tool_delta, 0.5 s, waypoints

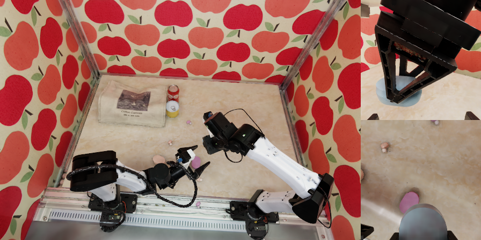R 136 766 384, -23 89 40, 91 5 41, 41. L 99 778 331, 84 -8 54, 54 0 -84, 76. Camera 974, 2 84 54, 100 -2 0

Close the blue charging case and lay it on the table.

R452572618487503516493 L504500497500502500501
